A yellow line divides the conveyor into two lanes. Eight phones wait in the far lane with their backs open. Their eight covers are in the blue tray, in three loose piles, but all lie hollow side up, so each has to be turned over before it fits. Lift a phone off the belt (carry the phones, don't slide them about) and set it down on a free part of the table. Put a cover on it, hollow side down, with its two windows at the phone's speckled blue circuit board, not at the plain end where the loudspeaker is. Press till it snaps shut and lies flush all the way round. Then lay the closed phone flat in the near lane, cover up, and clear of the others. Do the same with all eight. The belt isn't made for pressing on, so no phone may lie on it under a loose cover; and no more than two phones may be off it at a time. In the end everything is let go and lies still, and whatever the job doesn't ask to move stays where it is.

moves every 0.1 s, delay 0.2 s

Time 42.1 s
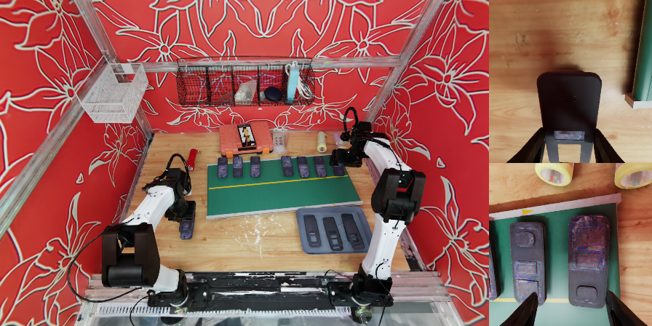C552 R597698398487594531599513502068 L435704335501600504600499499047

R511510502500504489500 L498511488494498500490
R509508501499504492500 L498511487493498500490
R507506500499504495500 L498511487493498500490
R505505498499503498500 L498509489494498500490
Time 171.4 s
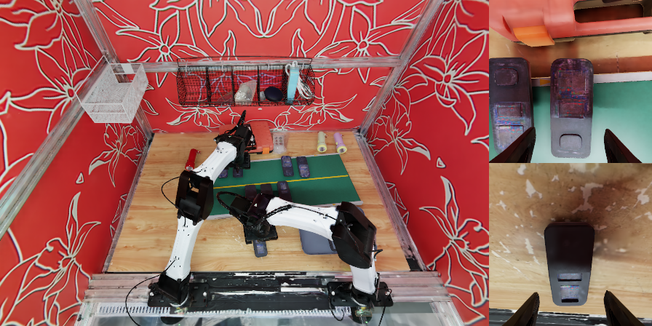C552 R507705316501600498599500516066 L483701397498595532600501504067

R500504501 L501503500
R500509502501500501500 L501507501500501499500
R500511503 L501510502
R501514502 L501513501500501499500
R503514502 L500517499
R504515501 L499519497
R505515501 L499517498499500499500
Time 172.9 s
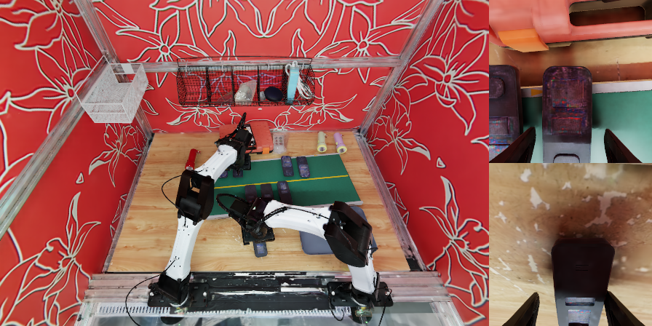C552 R504711317497600500599503516066 L484705399499593536600499503067

R508506499 L499505496
R506504499 L500503497
R504502501
R502501502
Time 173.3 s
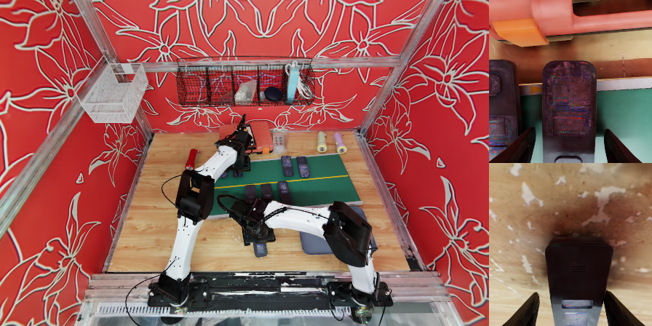C552 R506712316499600499599501516066 L484707398499594534600500503067

R502501502
R501500502
hold
hold
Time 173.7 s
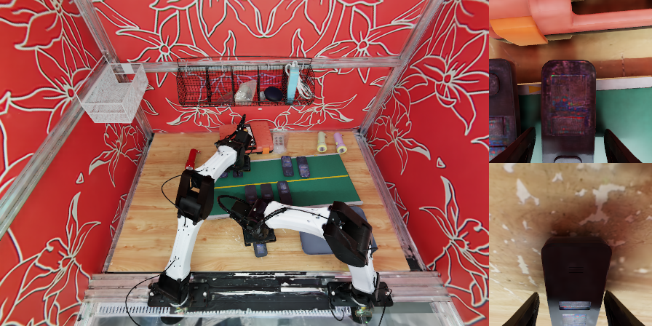C552 R506713317499600499599501517066 L484707398500594534600499503067

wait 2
R501500500500500500460 L500499500500501500460
R500500500500500500460 L500499500500501500460
R500500500500500500460 L500499500500500500460
R499500500501500501460 L501499500500500500460
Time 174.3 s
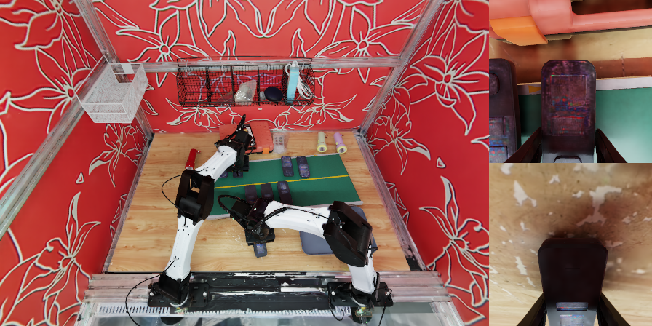C552 R506713317499600499599501517047 L484707398499594534600499503047

R499500500500500501460 L501499500500500500460
R499500500500500501460 L501499500500500500460
hold
hold
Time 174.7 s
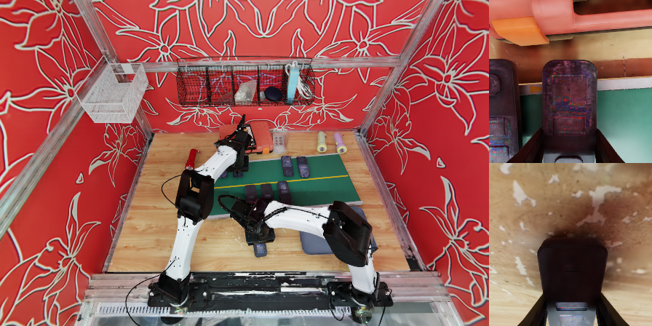C552 R506713317499600499599501517047 L484707398499594534600499503047

R500491500 L501491500500501500490
R500482500 L501482499
R500467500 L500468497500502500490
R500453500 L499457496501503500490
R504444506 L493457485501503500490
R510440511 L487459473501503500490
R522449518500501501490 L484464467502510500490
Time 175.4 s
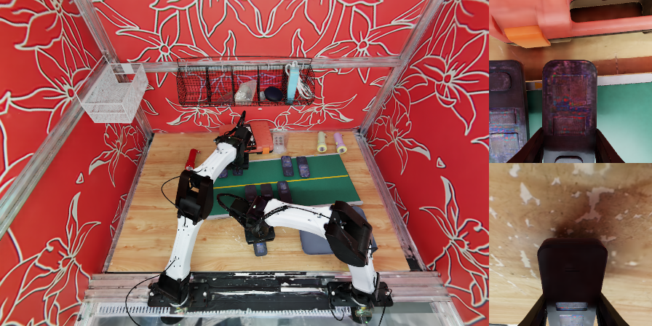C552 R506707317500600499599500517047 L484701397500595532600500502047

R529459523 L485466470504518499490
R534471525 L485472475506524497490
R533478527 L486478476506527497490
R531480528500498501490 L485482473507527497490
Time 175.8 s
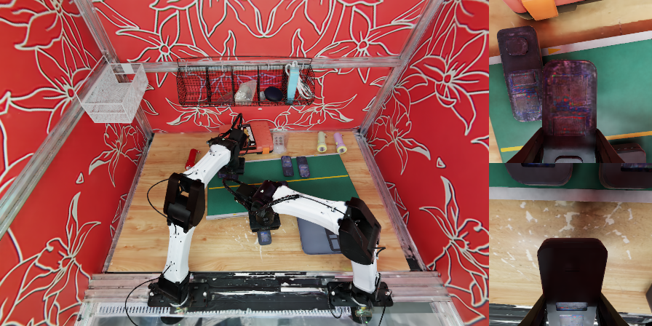C552 R511698324500600498599500514047 L479697386501596528600501492047

R530481528 L487482472507527497490
R531482527501498502490 L488482471508526496490
R530482528501497502490 L488482472508526496490
R529482528502497502490 L487485470508525496490
